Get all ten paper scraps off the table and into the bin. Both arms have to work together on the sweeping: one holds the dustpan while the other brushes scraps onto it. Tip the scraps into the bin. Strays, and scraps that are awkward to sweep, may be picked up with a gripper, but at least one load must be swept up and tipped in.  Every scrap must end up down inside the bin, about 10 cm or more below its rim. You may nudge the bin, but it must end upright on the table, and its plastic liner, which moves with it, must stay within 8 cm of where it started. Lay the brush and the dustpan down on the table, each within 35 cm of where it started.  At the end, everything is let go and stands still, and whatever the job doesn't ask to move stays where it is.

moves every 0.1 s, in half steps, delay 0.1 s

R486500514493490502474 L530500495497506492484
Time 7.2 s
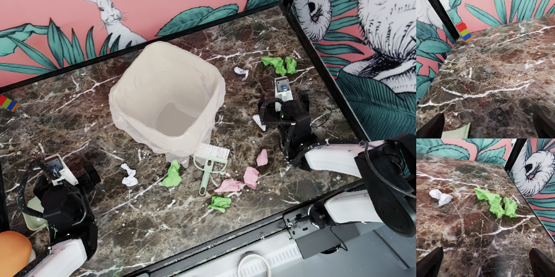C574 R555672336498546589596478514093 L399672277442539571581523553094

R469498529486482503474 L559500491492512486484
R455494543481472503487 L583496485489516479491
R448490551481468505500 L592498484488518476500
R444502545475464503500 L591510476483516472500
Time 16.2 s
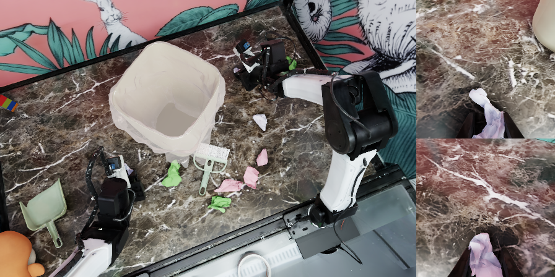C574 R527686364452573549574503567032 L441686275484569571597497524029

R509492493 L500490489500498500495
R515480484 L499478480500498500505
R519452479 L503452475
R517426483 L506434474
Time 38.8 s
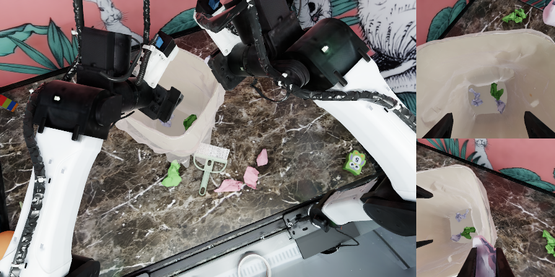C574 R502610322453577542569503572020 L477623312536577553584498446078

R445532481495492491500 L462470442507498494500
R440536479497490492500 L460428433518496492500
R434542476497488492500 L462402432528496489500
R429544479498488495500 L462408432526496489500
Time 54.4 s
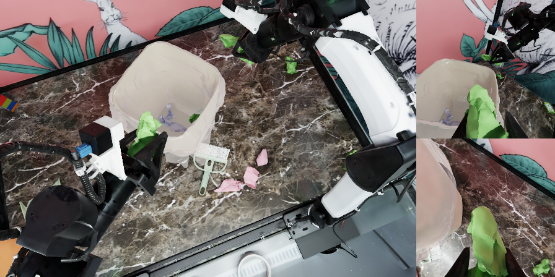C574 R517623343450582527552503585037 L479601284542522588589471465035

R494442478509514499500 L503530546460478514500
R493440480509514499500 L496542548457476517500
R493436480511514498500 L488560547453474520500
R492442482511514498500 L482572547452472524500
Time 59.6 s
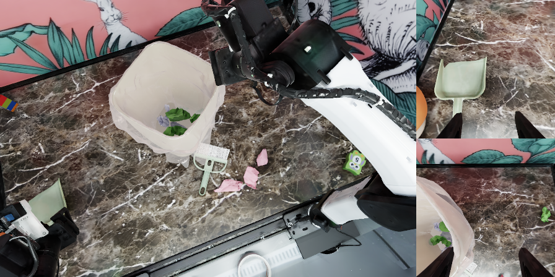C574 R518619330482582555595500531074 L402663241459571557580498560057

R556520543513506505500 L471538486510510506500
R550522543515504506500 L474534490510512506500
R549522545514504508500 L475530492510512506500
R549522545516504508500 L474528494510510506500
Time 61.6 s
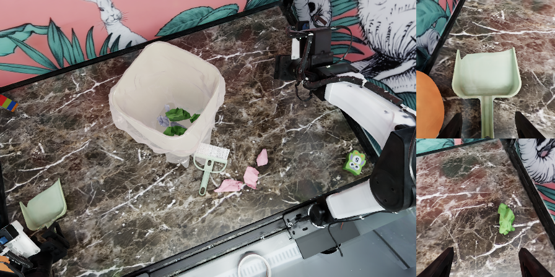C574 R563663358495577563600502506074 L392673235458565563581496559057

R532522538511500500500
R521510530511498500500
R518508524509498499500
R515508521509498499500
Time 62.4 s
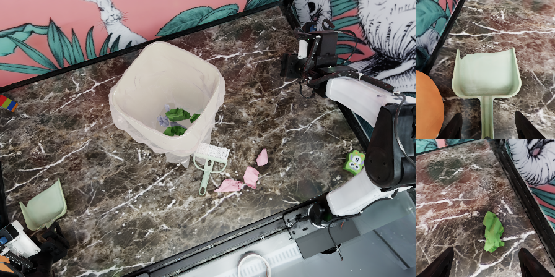C574 R569670364495575566600503503074 L392673235458565563581496559057

R515510512
R516510513
R513506510
R508502507
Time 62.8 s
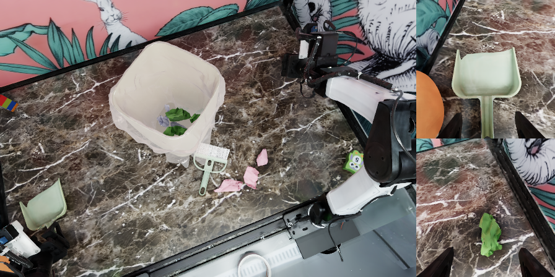C574 R571671365496575566600503502074 L392673235458565563581496559057

R504498506
R504498506
R505500504
R505500504
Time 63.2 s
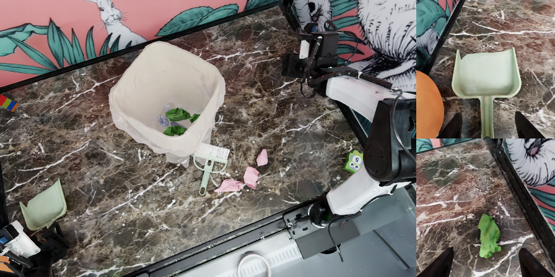C574 R571671365495574567600503503074 L392673235458565563581496559057

R504502501
hold
hold
hold
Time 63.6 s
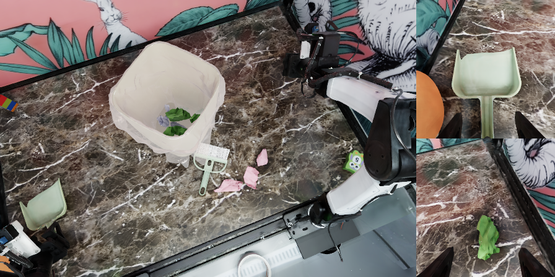C574 R571671366495573568600503504074 L392673235458565563581496559057

hold
R503524519
R506548534
R505544532
R503532536504502500500
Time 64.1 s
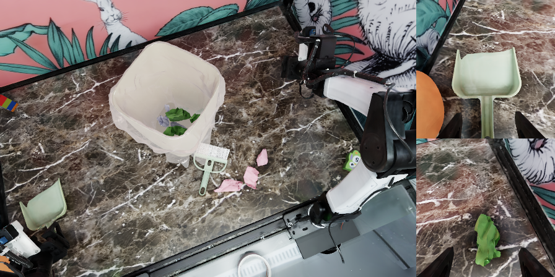C574 R572682367496577564600502503074 L392673234458565563581496559057

R498514542511500498500
R498510544513500499500
R498514538509500499500
R497502529509502499500
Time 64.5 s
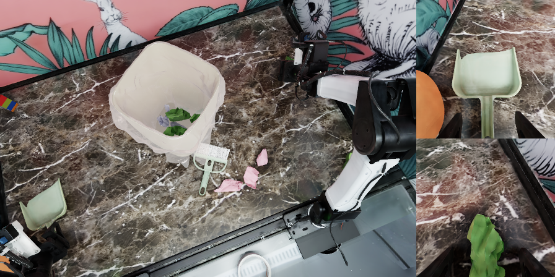C574 R572686370496575566600502504074 L392673234458566562581496559057

R499502519
R500502511503502499495
R500502506501502498495
R499502504498502499490
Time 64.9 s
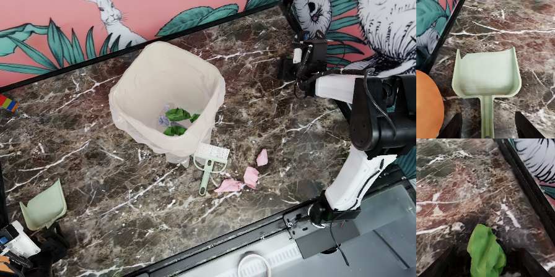C574 R572686372495573568600503504070 L393674234458566562581496559057

R499502502498502499490
R499502502498502499490
R499502502498502499490
R499502502498502499490
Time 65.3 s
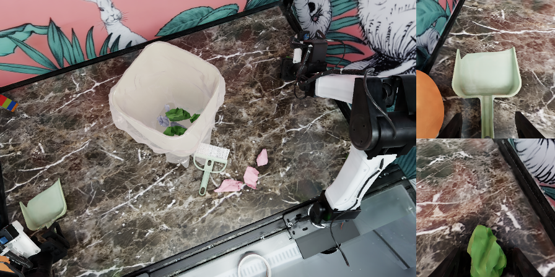C574 R572686372495573568600503504055 L393674234458566562581496559057

R502502501498502499490
R503504499496502499490
R503502497496502499490
R503504497498502499490
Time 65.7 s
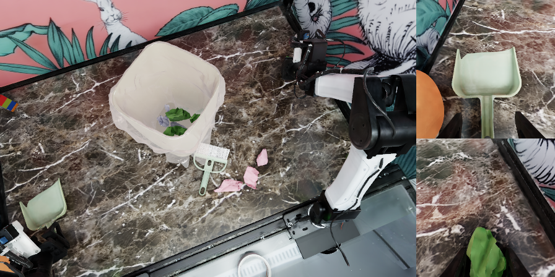C574 R572686373496573568600502504040 L393674234458566562581496559057

R501504496498500499490
R501504496498500499490
R501502498498500499490
R501502498498500499490
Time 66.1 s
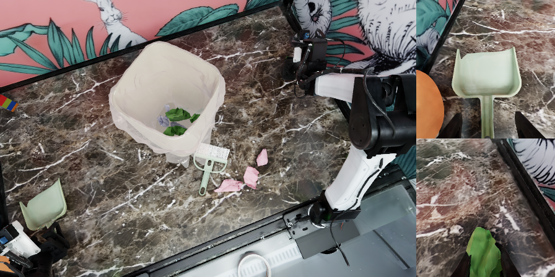C574 R572686373496573568600502503026 L393674234458566562581496559057

R501502498498500499490
R501502498498500499495
R501502498498500499495
R501490487498500499495
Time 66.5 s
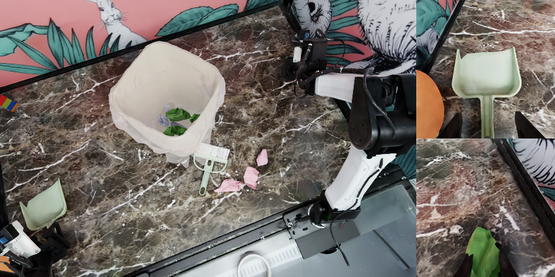C574 R572686373496573568600502503025 L393674234458566562581496559057

R500478478500500500505
R501452470
R500426466
R499402470
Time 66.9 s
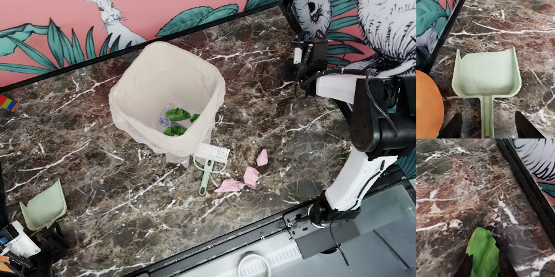C574 R573685369497576565600502503025 L393674234458566562581496559057

R497384480508498501500
R497410486508498501500
R496442494508498501500
R496464500508498501500
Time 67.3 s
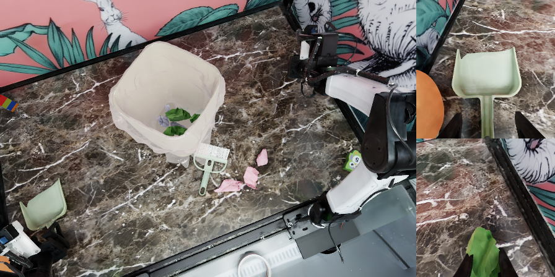C574 R573674366497576565600501503025 L393674234458566562581496559057

R495466507508498501500
R494464509510498502500
R496462511512498503500
R496462511512498503500
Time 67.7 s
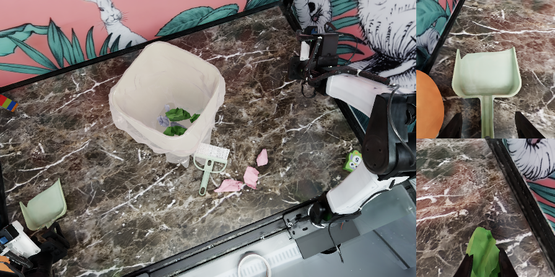C574 R573674365497577564600501503025 L393674234458566562581496559057

R496464511512498503500
R496474511508498501500
R496488509506498502500
R497494507
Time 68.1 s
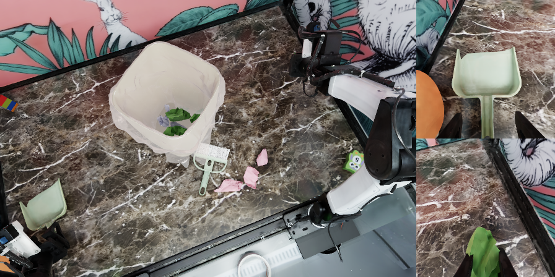C574 R573671366497575566600502503025 L393674234458566562581496559057

R497496507
R498498506
R499498504
hold
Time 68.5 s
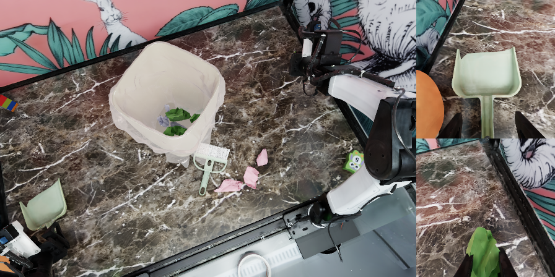C574 R572670366497574567600502503025 L393674234458566562581496559057

hold
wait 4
R478482485
R455460472498498499500
R428430453496496499500
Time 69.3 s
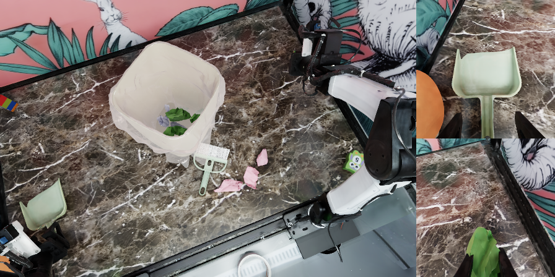C574 R570669366495573568600502505025 L393674234458566562581496559057

R413410436494496498500
R414404428492498499500
R421414422488502497500
R427428418483504495500
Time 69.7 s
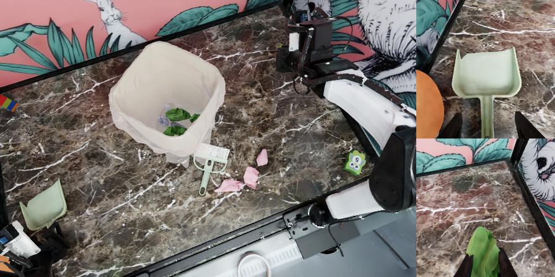C574 R552650359488570570599503514025 L393674234458566562581496559057

R428438414481506495500
R431438413481506493500
R435436412481506493500
R439432414482506491500
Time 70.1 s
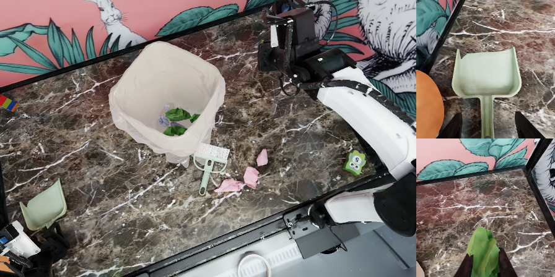C574 R535635349484572567598504519025 L393674234458566562581496559057

R441430415482508491500
R443434415483508489500
R441446419482508486500
R440466423479508483500
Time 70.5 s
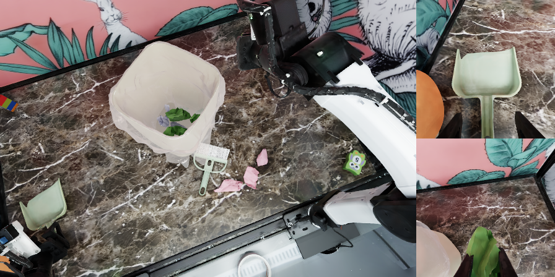C574 R517612337478571567597507524024 L393674234458566562581496559057

R439476425478508480500
R451492434480508479500
R464504443482508480500
R473532453483510478500
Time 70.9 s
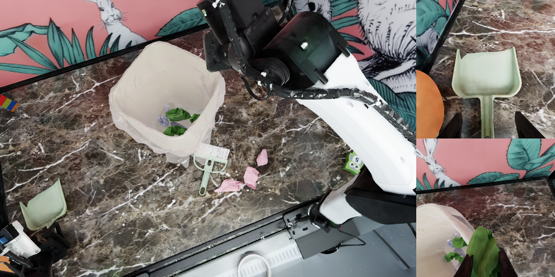C574 R504603328475573564596509528024 L393674234458566562581496559057

R471548459485510479500
R461570461487508478500
R456578465488506480500
R453578471490506481500
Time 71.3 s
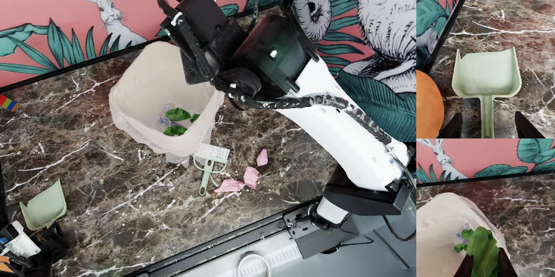C574 R494607322477577560596507529024 L393674234458566562581496559057

R450576474491506484500
R447574475493504484500
R448572473493504484500
R448570473495504485500
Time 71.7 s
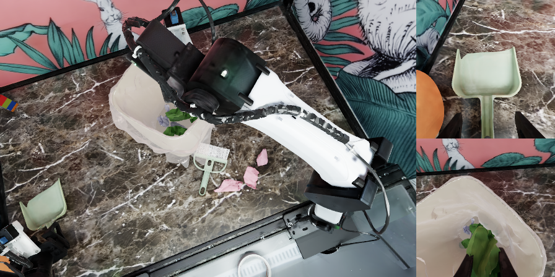C574 R483616317477580556595506531024 L393674234458566562581496559057

R450568474495504485500
R476556484497506486538
R498542493497508486538
R517528500499510487522
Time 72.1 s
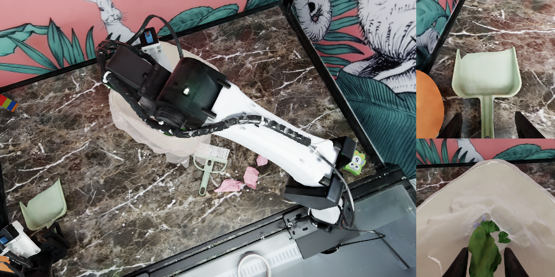C574 R475621313476581554594506533061 L393674234458566562581496559057

R518526503501508486500
R518528503500508485500
R518528503500508485500
R520520488501508486500
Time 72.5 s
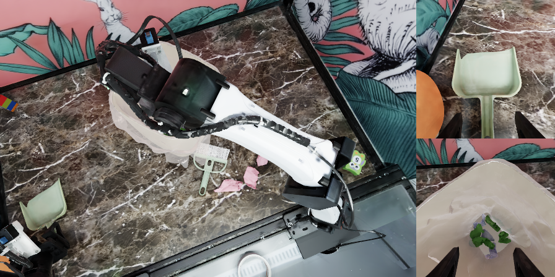C574 R476622314478581554595505531062 L393674234458566562581496559057

R519506473502506490500
R519486447504504495500
R523470430505502498500
R531448420507504503500
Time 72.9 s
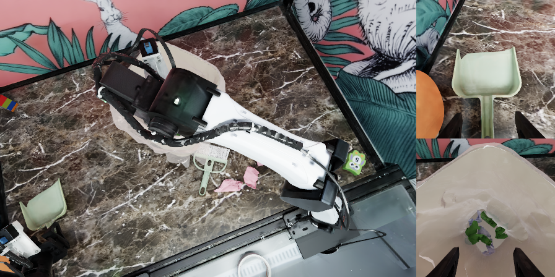C574 R476625308483582555595499530062 L393674234458566562581496559057

R540430419510506506500
R545430423510508506500
R546442426509510504500
R545462428508512501495
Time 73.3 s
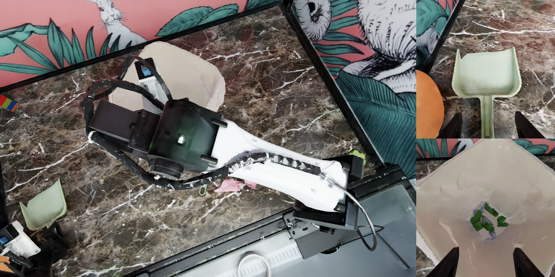C574 R478617294481579558595501530062 L393674234458566562581496559057

R545472429507512503495
R548486431509514504490
R551500434509516504490
R547518439509520504490
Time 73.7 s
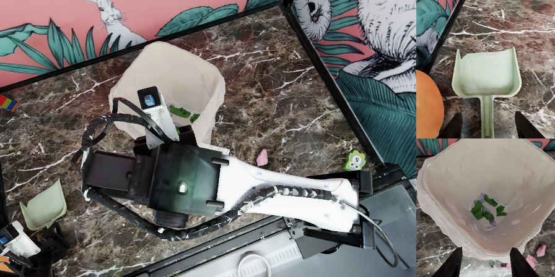C574 R482617281483577561596500527049 L393674234458566562581496559057

R543532446509520504493
R539544455509522504500
R538548463509522504500
R533550476510522508500
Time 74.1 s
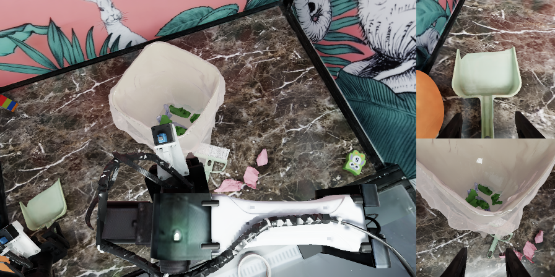C574 R486626272490576564598496520043 L393674234458566562581496559057

R530554484509520510500
R530558490509520510500
R524560492508520512500
R522562494509518510500
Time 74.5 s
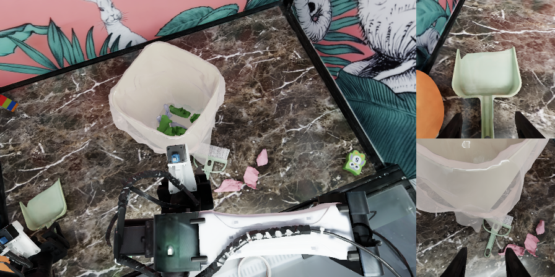C574 R490641268497574567600496509043 L393674234458566562581496559057

R522566494509518510500
R522570494510516508500
R522574494509516506500
R522580494509516504500
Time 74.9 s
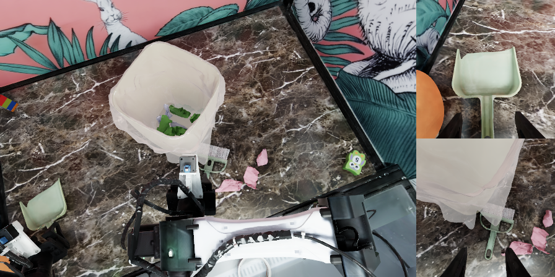C574 R492651267499572569600500502043 L393674234458566562581496559057

R520586493508516501500
R519564497509512499500
R518558498507510498500
R518550498507510498500
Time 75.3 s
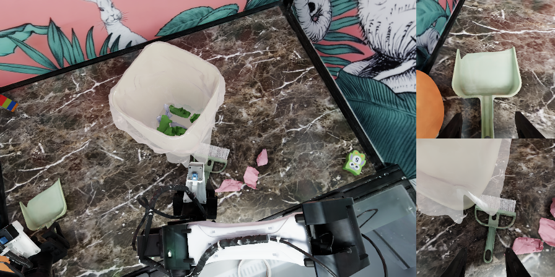C574 R493662266502571570600502495043 L393674234458566562581496559057

R522552498509508495500
R522542500507506492500
R522536500507504492500
R521528502507504492500
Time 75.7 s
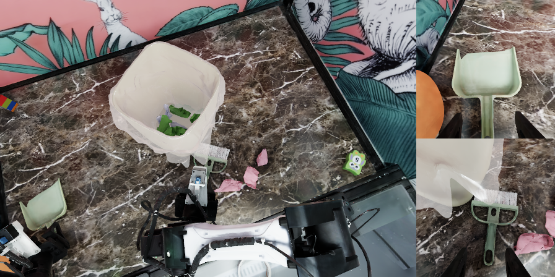C574 R494668265504571571599504490043 L393674234458566562581496559057

R523530501507504492500
R525530501506502490500
R525526501506502490500
R523522502506502490500
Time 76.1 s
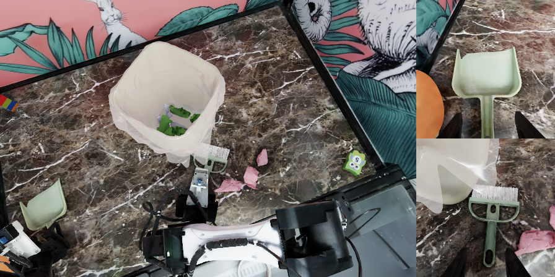C574 R495672264505570571599505488043 L393674234458566562581496559057

R523522502506502490500
R525524501507502488500
R525518501505500487500
R525512503505500487500
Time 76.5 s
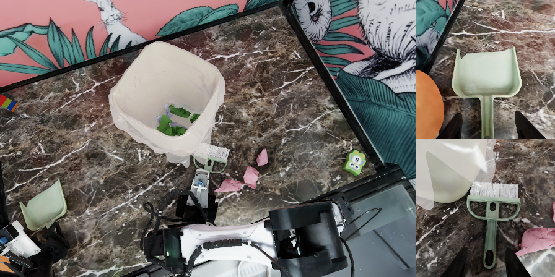C574 R494675264506570571599506486043 L393674234458566562581496559057

R525506503505498487500
R525506503505498487500
R525506503505498487500
R525506503505498487500
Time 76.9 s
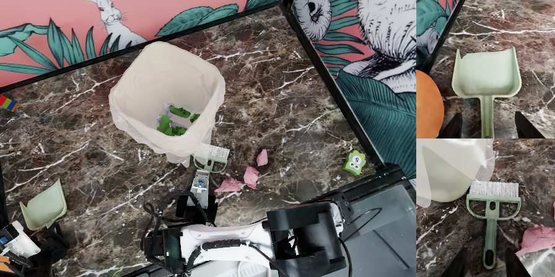C574 R495675264506570571599506486043 L393674234458566562581496559057

R522504504505498487500
R517500505504498491500
R511498504503500493500
R507496503
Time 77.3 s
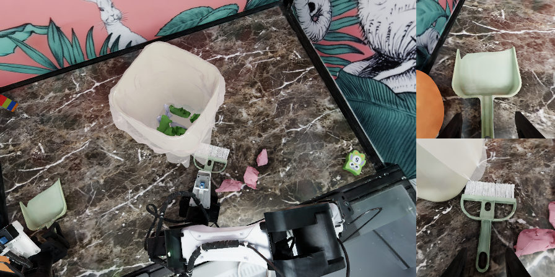C574 R497676264509568573599501487043 L393674234458566562581496559057

R504496501
hold
hold
hold
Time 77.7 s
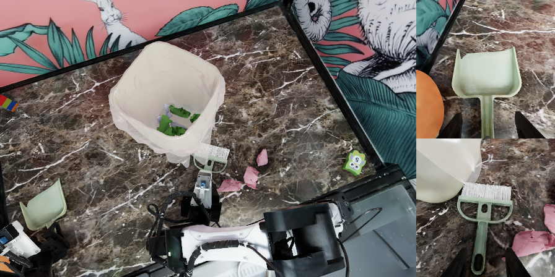C574 R498676265510568573599500487043 L393674234458566562581496559057

hold
R496498499
hold
R496500500
R496500499
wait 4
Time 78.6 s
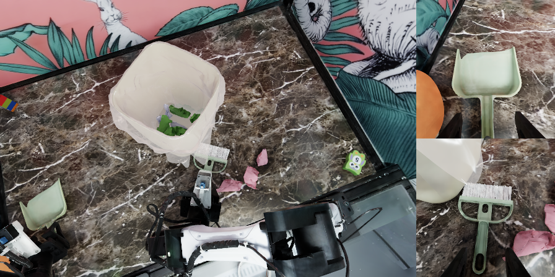C574 R498676264509568573599501487043 L393674234458566562581496559057

hold
R493516495496502500500 L499516497
R488534493493504502500 L500530496
R488544491493504502500 L499540497
R494548493493504502500 L497534503
R496544494494504504500 L491524507503504508500
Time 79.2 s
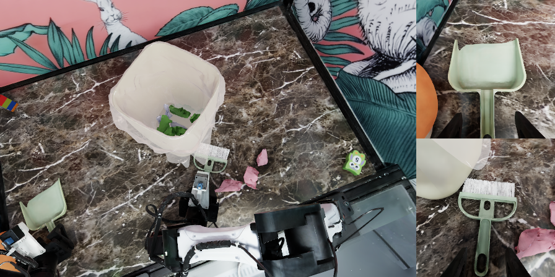C574 R496680264511567573599499487043 L394681233460569561580494560057

R498542493493502506500 L488516508505504510500
R500536494492502503500 L486504509506504513500
R504532495493502502500 L488500508506504513500
R504524495493502502500 L488494508505504510500
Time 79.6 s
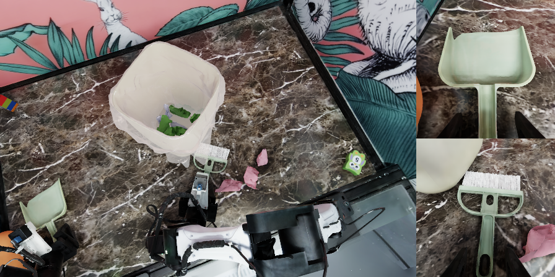C574 R495684264509568573599501486043 L393685233459568561580495560057

R506520496494502500500 L491494507503504508500
R509518495494502500460 L493492506503504508460
R509516495494502500460 L495492507504504506460
R509516495494502500480 L498492506502504505463
